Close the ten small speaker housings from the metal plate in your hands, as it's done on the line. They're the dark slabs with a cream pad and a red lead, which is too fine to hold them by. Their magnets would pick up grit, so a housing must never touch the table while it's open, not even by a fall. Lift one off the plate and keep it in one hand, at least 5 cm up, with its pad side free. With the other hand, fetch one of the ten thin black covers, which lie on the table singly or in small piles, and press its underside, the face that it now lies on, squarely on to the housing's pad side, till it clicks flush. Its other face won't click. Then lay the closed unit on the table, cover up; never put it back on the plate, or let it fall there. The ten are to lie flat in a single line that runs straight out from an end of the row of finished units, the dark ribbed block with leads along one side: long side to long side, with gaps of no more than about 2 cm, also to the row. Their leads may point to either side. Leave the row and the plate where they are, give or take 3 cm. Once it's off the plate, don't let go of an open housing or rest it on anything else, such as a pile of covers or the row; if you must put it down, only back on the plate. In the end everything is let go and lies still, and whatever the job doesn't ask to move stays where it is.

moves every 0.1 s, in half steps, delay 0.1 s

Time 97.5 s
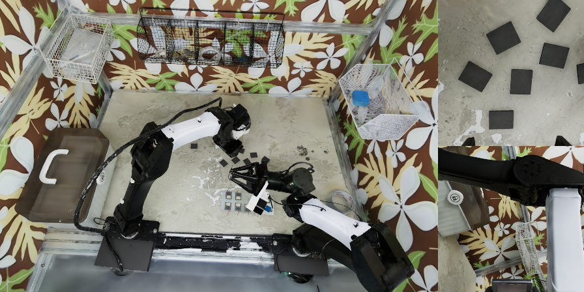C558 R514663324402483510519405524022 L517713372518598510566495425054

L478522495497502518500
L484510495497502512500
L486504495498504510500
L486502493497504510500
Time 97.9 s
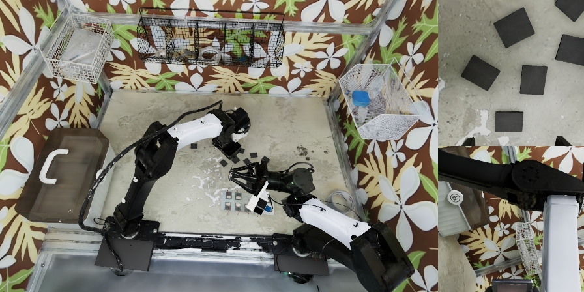C558 R514663324402483510519405524022 L516717372513599509566498425054

L486502493497502510500
L486502493497502510500
L488502495498502508500
L490504495498502506500
L494504494
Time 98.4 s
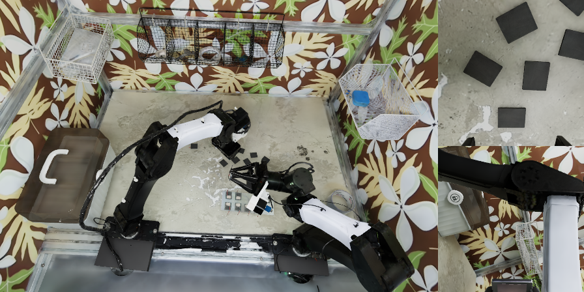C558 R514663324402483510519405524022 L515716372511599509566500425054

L498502496
hold
hold
hold
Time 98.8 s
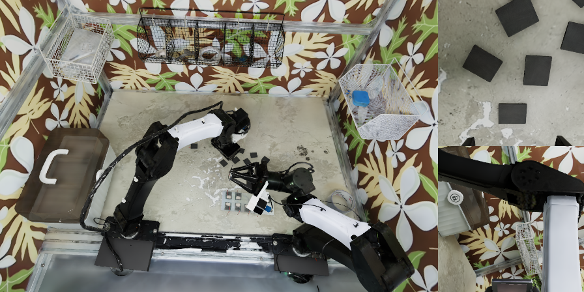C558 R514663324402483510519405524022 L514717371509599508565500424054

hold
L498516498498502504492
L494534494494504506492
L492552492493504510495
L488562491489504513500
L490556491491502510500
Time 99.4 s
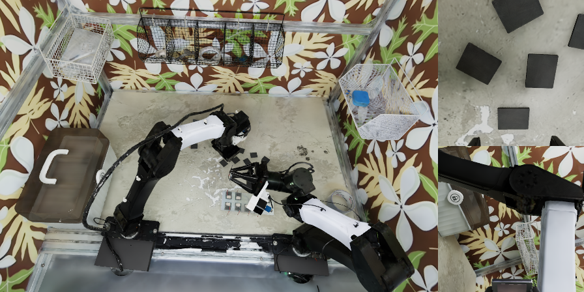C558 R514663324402483510519405524022 L513722370505600505564500423046

L490546491492502508500
L494528494494500506500
L494520494
L494518496
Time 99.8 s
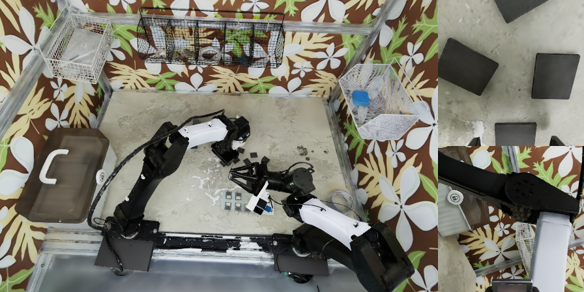C558 R514663324402483510519405524022 L512728369500600501563500423046

L496514496498500502500
L496516496
L494518496
L494516496
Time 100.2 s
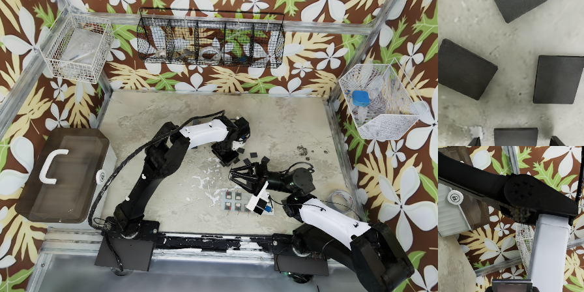C558 R514663324402483510519405524022 L512730369500600500563500423046

L494514494
L494512494
L492512492
L492512494
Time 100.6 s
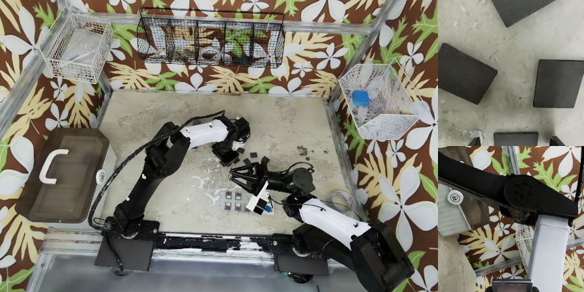C558 R514663324402483510519405524022 L512730369500600501563500423046

L492512492
L494510494
L496506496
L496506496
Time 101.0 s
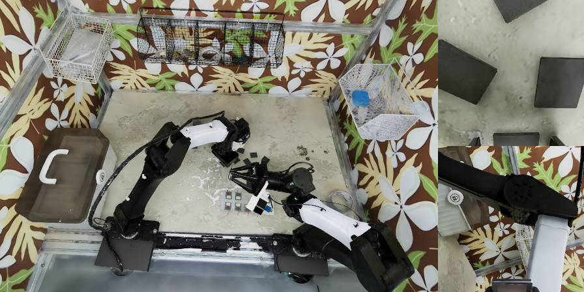C558 R514663324402483510519405524022 L512731369500600500563500423046

L496506496
L496506496
L496506496
L496506496
L496506496
L496506496
L496506496
L496506496
L496506496498500502484
L496506496498500502484
L496506496498500502492
L496506496
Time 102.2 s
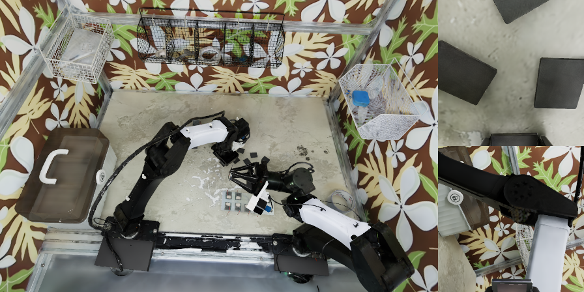C558 R514663324402483510519405524022 L512731369500600501563500423031

L496506496
L496506496
L496506496498500502495
L496506496498500502495
L496506496
L496506496
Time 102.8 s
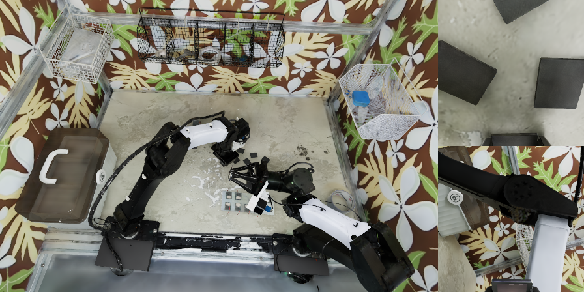C558 R514663324402483510519405524022 L512731369500600501563500423029

L496506496
L498490500500500500486
L502476502502500496486
L508428506505500490487
L512384509509498482490
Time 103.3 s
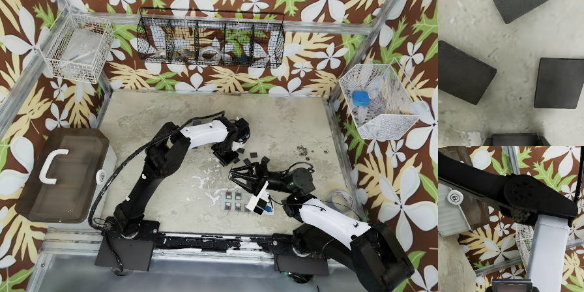C558 R514663324402483510519405524022 L512731369500600501563500423028

L514326505508498462490
L520274503511496441490
L517250489512498421490
L503256474510498411490
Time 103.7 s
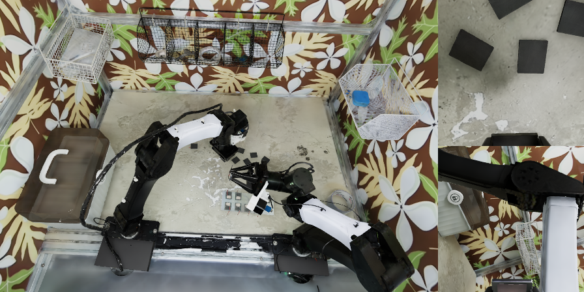C558 R514663324402483510519405524022 L512713368513599503564494423028

L492280450509506403490
L493292436511514397490
L490302418521524391490
L489302406528532384490
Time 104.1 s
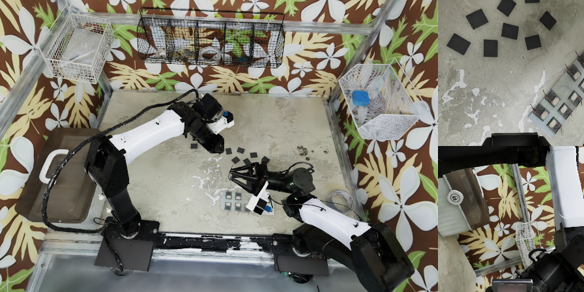C558 R514663324402483510519405524022 L506687359550586505558471424028

L482320385538540384490
L478332373548548385490
L482364371553552395490
L486384373557552405490
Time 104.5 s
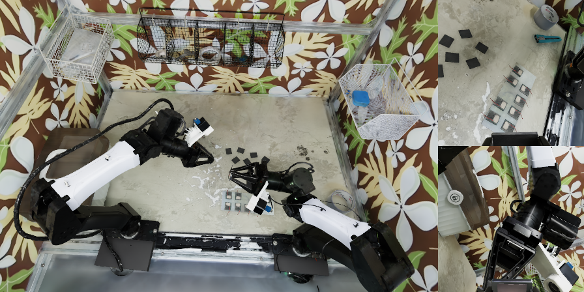C558 R514663324402483510519405524022 L499673340584553503530458414028

L516406409548542428490
L541416440537530446490
L551418469528520461490
L543428488522510469490
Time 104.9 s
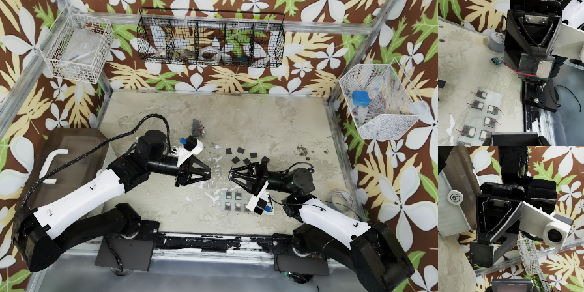C558 R514663324402483510519405524022 L500670326596528492502468405028

L524438501517500477490
L510434503517498477490
L504438504515498479490
L500440502513498481490
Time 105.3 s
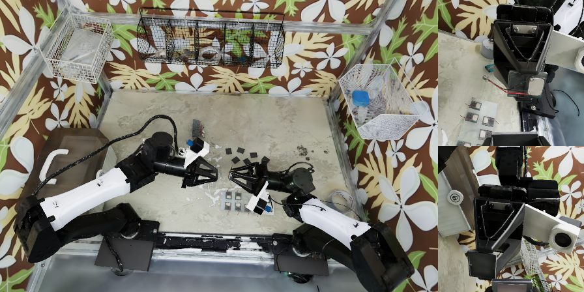C558 R514663324402483510519405524022 L505669325596525491499470405028

L500444500513500483490
L500446500511500483490
L500448498511500483490
L500456498509500488490
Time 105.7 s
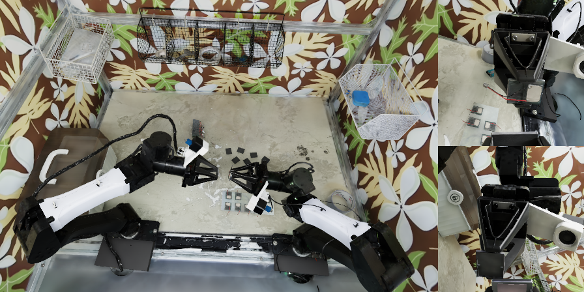C558 R514663324402483510519405524022 L505667326597523492498472404028

L500468500508500492490
L502482500
L500492500
hold
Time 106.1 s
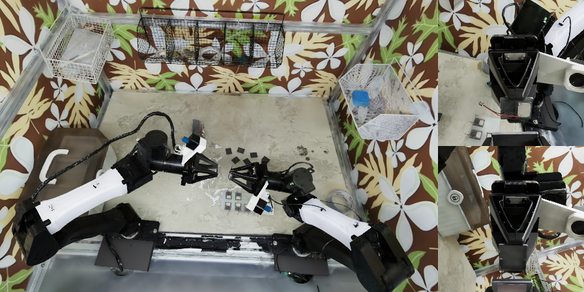C558 R514663324402483510519405524022 L505662326598518493497476403028

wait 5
L506502498
L512502495
L516502495
L520504499
L520506505
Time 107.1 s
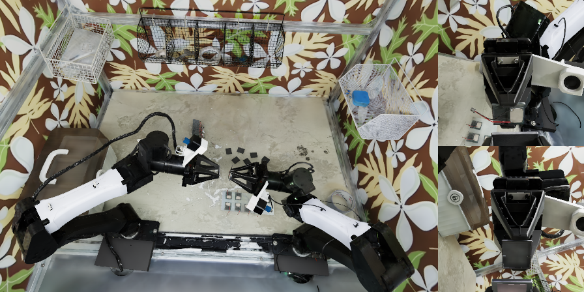C558 R514663324402483510519405524022 L506661324598518492496477403028

L518504507
L516502507
L516500505
L516500505
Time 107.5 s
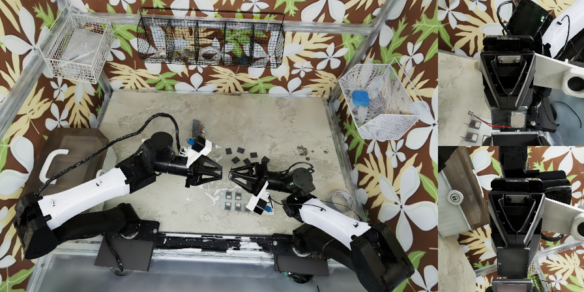C558 R514663324402483510519405524022 L508662324598519492496476403028

L514500507
L512498507
L512498505
L510496505
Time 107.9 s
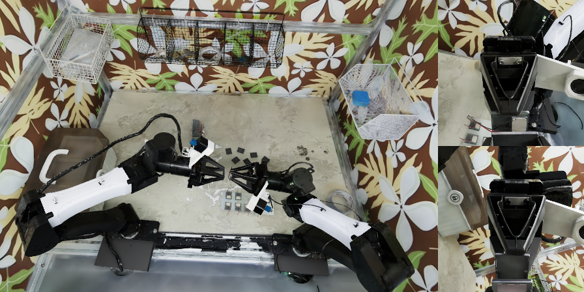C558 R514663324402483510519405524022 L510663324598519492497476403028

L508498506
L506498506
L504498506
L504500506
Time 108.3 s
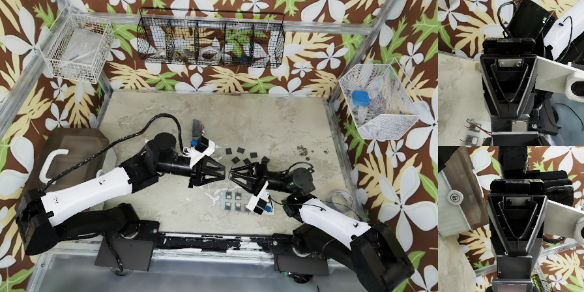C558 R514663324402483510519405524022 L510662324598519492497476403028

L504500504
L502500504
hold
hold
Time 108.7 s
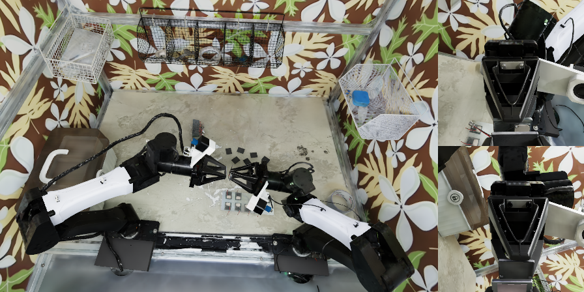C558 R514663324402483510519405524022 L511662325598518493497476403028

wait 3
L500502500
L502502498
L504502498
L506504500
L508502498
L508502498
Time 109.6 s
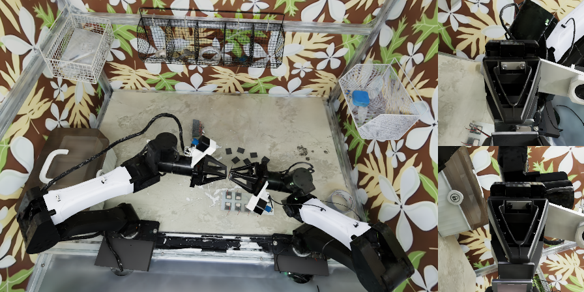C558 R514663324402483510519405524022 L512663325598519493497476403028

L510500498
L510500498
L514502497
L518500497
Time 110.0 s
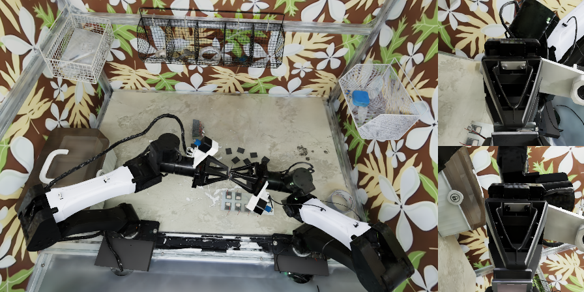C558 R514663324402483510519405524022 L513663325598519493497476403028

L524502497
L528502493
L530502491
R498500494 L529504489
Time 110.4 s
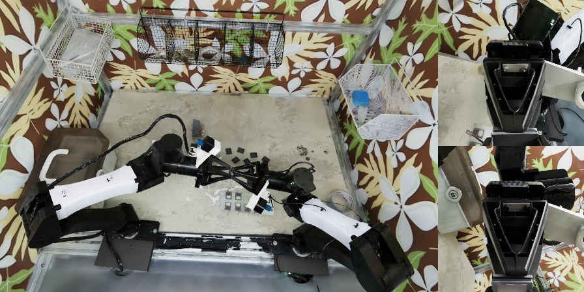C558 R515663325402483512520405524022 L515663325598519495499477403028

R496502494 L525502487
R494502492 L521498485498506498490
R492502492 L509496486498508498490
R492502490 L497494486498508498490
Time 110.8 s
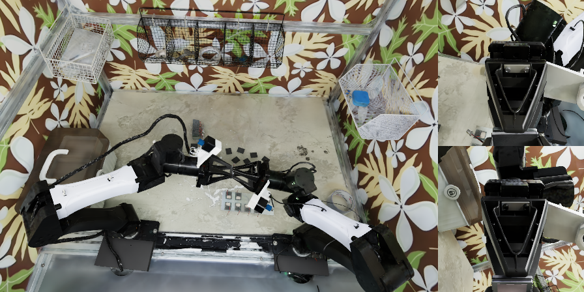C558 R515663325402482513520405523022 L515663326598518496500477403028

R492502490 L497494486498508498490
R492502490 L501502486496508500490
R494502490 L501504486498508500490
R494502490 L501502486498508500490
R492502490 L501504488498508500490
R494502490 L501502486498508500490
R494502490 L501502488498506500490
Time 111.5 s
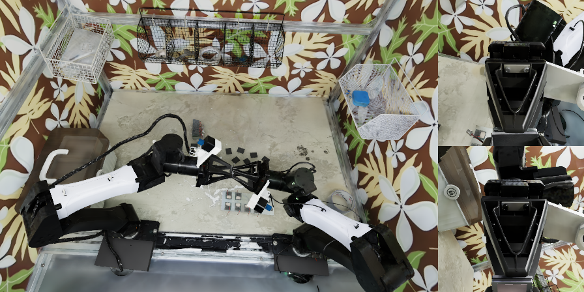C558 R515663325402482513520405523022 L515663326598518495500477403028

R494504490 L503504488498506500490
R494502490 L503504488498506500490
R494502490 L503502488498506500490
R494504490 L503502488498506500490
R494504492 L503504488498506500490
R494502492 L503502488498506500490
R494502490500494500523 L503504488498506500490
R494502490500494500523 L503502488498506500490
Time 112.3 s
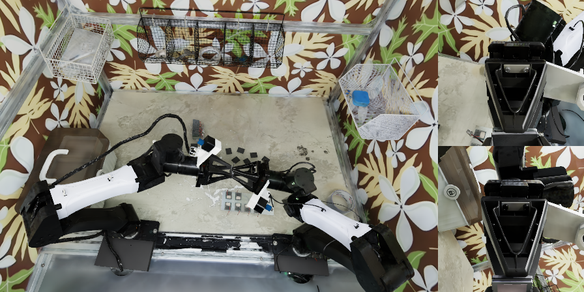C558 R515663325402482513520405523025 L515663326598518495500477403028

R496500492500496500516 L501502488498506500490
R502498498 L498500494
R502496498
R502496498
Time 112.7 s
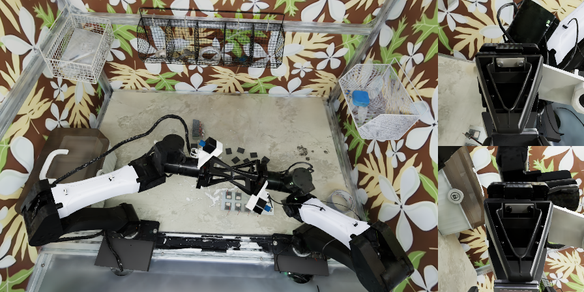C558 R514663324402483511519405525043 L516664324598519492497476403028

R502496498 L480496503
L464494504
L443494519494494506490
L430504534487488515490
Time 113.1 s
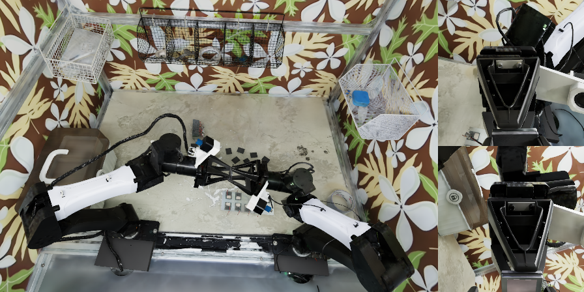C558 R514663324402483511520405524043 L513661324598516492496477403028

L444530573468470532490
L463542602450456545490
L478558623439446555490
L477580637431436562490
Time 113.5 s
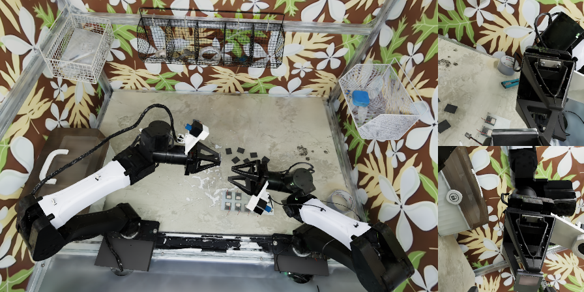C558 R514663324402483511520405524043 L506660337596526505514465407028

L465604636431430567490
L452614631431426569490
L436622621435424571490
L426628618440422573490
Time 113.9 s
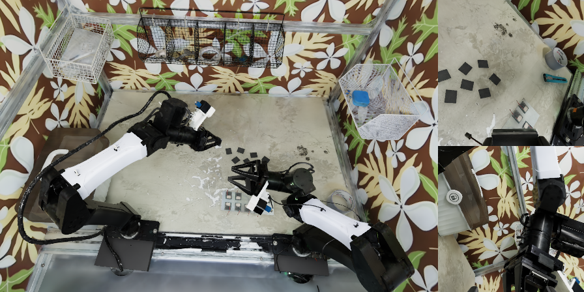C558 R514663324402483511520405524043 L505670359580556520553449432028

L409638607444422577490
L399644597446422581490
L390654580450426583490
L383658566456432582490
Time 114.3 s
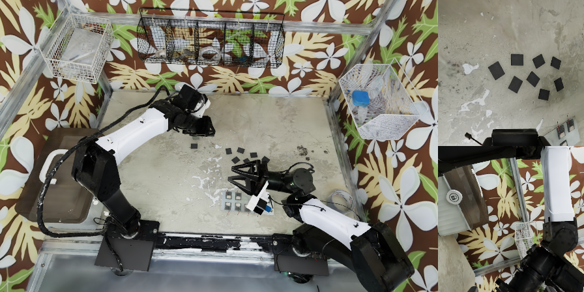C558 R514663324402483511520405524043 L498685376553581525583457466028

L400644533463450568490
L416626510471466554490
L438588493478480537490
L455562490483488527490
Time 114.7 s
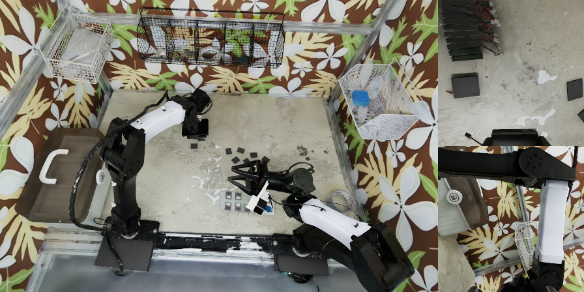C558 R514663324402483511520405524043 L488709385518597517598482496028

L463538488487492521490
L465526488489494517490
L467518488491496516490
L467516488493496514490
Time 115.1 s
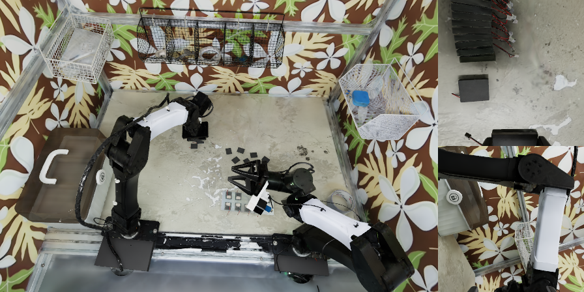C558 R514663324402483511520405524043 L487713385514598514599486499028

L467516488491496514490
L469516488491496514490
L471516487493496514490
L480512491495498510490
L490506495496500506490
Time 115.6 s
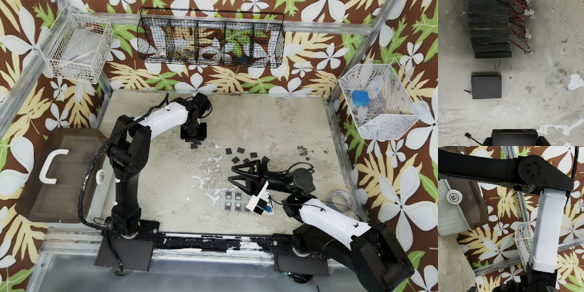C558 R514663324402483511520405524043 L484714384509599512600491501028

L496502496
hold
hold
L502496504
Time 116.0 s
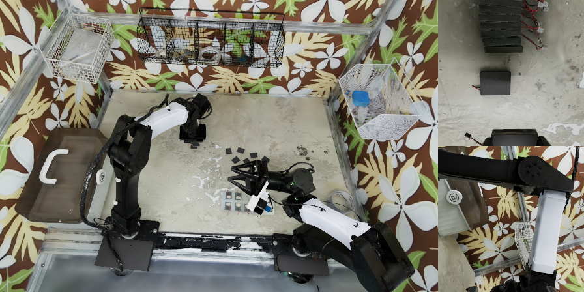C558 R514663324402483511520405524043 L483715383506599510600493501028

L504496504
L502498504
hold
hold
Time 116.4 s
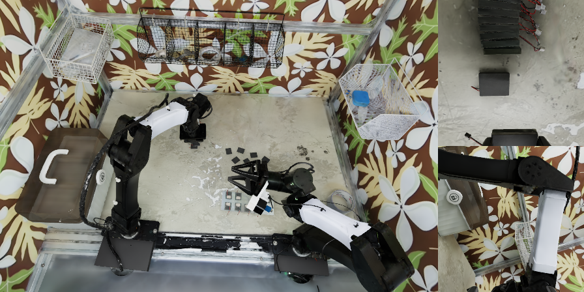C558 R514663324402483511520405524043 L483715383507599511600493501028

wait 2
L500518498496500502490
L498534496492500504490
L496552492486500507490
L494560490484500509490
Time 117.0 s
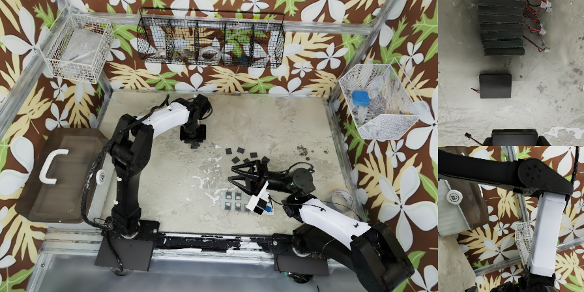C558 R514663324402483511520405524043 L482718383505600508600495501028

L496550490486500507490
L496538492490500504490
L498524494494500502490
L500516494
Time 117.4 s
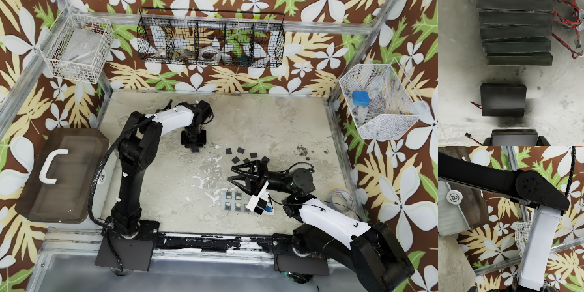C558 R514663324402483511520405524043 L481726382500600501600500502028

L500514496496500502490
L500514494
L498514498
L498508504
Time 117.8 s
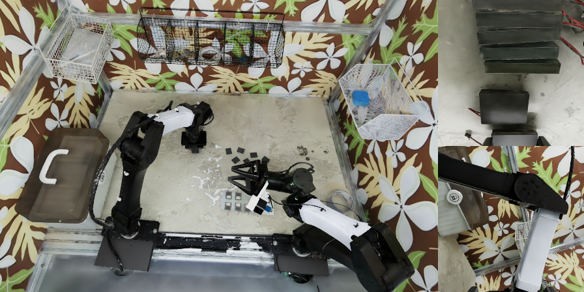C558 R514663324402483511520405524043 L481728382500600500600500502028

L499504512
L499500518
L497500516
L495502512
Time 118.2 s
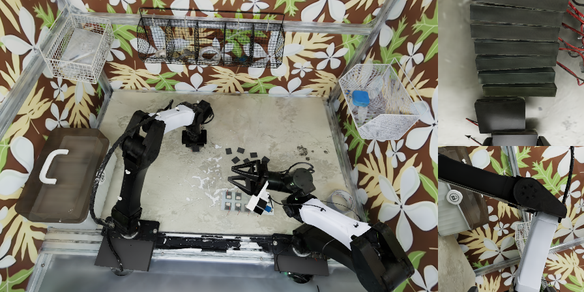C558 R514663324402483511520405524043 L481729384500600500600500503028

L494504502494502502490
L494504496494502502490
L495504488494502502490
L497504484
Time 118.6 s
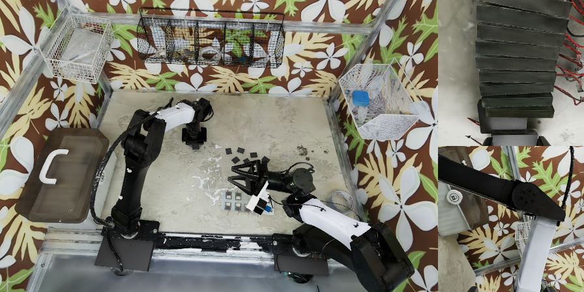C558 R514663324402483511520405524043 L481729387500600500600500503028

L499504482
L499504480
L499504480
L497504480
L497504480
L497504482
L497502484
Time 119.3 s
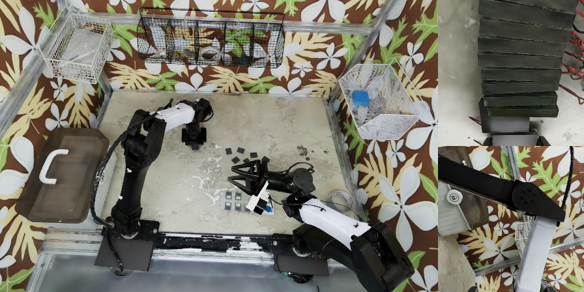C558 R514663324402483511520405524043 L481729386499600500600501503028

L497502484
L497500486
L499498488
L500498490
